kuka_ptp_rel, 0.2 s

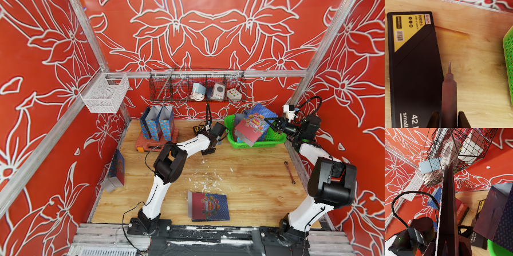R joints -14 101 68 29 -72 51, 457 -254 290, 53 85 -1, 48 -32 -81, 24. L joints -39 126 99 -26 -23 -40, 479 15 92, 67 -3 -74, 12 -98 15, 17. Camera -151 72 881, 67 6 -74, 7 -100 -2

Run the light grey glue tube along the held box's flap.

R: GRIP(20.1)
L: PTP_REL {A1 0.98, A2 2.50, A3 2.61, A4 -1.57, A5 -1.49, A6 0.57}
L: GRIP(11.8)
